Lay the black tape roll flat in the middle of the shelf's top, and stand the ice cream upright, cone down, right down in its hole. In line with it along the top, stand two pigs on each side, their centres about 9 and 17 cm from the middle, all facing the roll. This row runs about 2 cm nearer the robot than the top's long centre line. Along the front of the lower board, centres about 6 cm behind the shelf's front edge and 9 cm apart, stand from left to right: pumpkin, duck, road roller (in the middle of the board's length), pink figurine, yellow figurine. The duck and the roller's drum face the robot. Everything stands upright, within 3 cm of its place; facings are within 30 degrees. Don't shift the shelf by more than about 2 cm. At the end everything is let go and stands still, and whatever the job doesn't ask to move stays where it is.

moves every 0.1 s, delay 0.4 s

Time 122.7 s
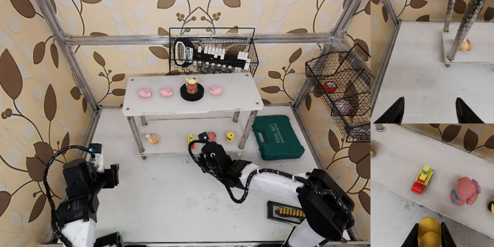C550 R513691371474558577591489540025 L428669344500559581600500501065

R475510534498517504500
R481511531499515503500
R488513525499512502500
R491514522499510501500
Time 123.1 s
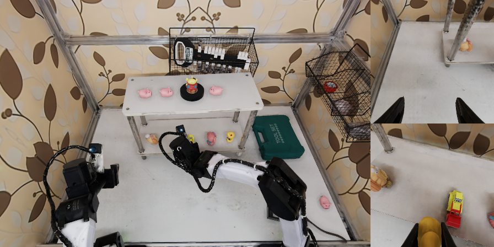C550 R492691381480557579596496528025 L428669344500559581600500501065

R496516515499507499500
R500517510500505497500
R505513506500504497500
R506507505501504497500
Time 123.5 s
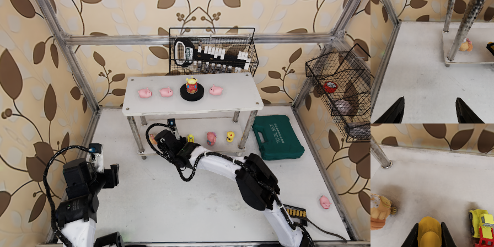C550 R482694390485558580599503517025 L428669344500559581600500501065

R505501505502504498500
R505499506502504499500
R504500506502503499500
R504501505502503498500
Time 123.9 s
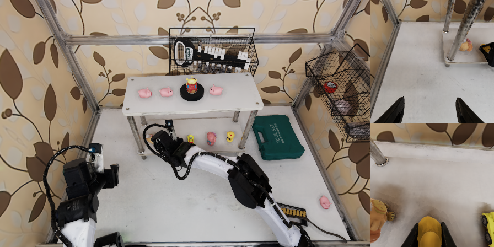C550 R480699392487560579599502515025 L428669344500559581600500501065

R504501504502503498500
R504501504
R503500502
R502499501
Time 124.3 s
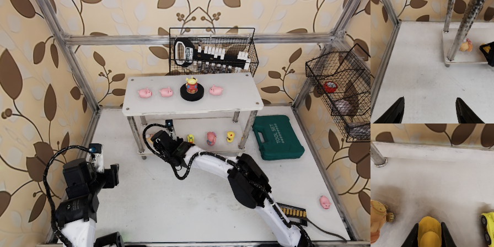C550 R480699392488559580599502513025 L428669344500559581600500501065

hold
hold
hold
hold
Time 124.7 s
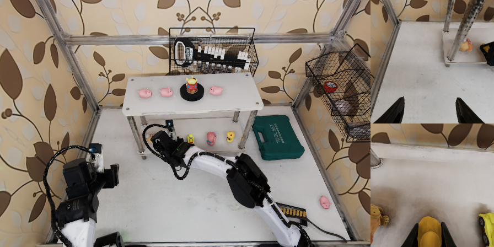C550 R481699393491558581599500511025 L428669344500559581600500501065

R499505500499499500500
R499510499498499499500
R499513499
R499515499497499498500
R499512499498499499532
R498508499498499499532
R498504499499499500518
R498503499
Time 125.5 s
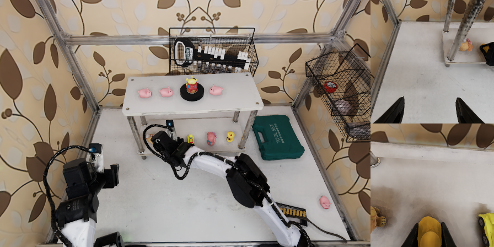C550 R481701393492558581599499511025 L428669344500559581600500501065

R498504499
R498504499
R498488499501499502500
R498471499503499505500
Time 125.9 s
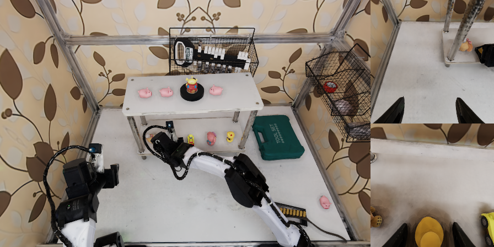C550 R481702393492559580599498511056 L428669344500559581600500501065

R498458499504499507500
R498445499506499509500
R514449491506504508500
R529458482505508506500
R553471468504514503500
R568479459503518501500
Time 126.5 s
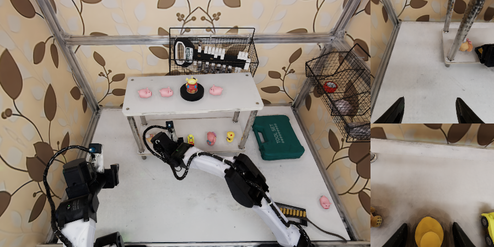C550 R481702394492559580599499511056 L428669344500559581600500501065

R576483455503520500508
R577481456503520500508
R578483458502519499500
R580487459501518498500
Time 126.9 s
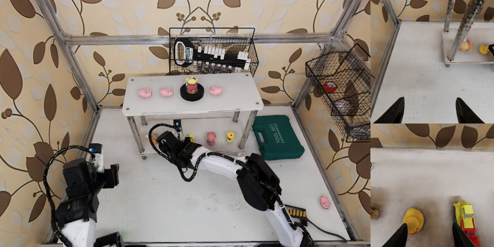C550 R492695388497558581600500503056 L428669344500559581600500501065

R583492463500518497500
R585495466499518497500
R589496471499520497500
R590497471499520497500
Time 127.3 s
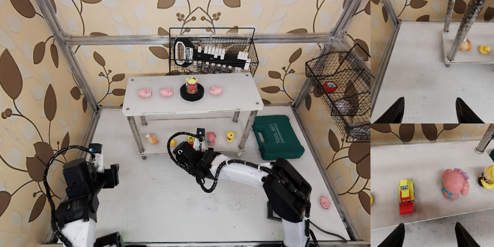C550 R516693375513558580599498485064 L428669344500559581600500501065

R590497471499521497500
R589499470499521497500
R587500468499522497500
R586502466498523497500
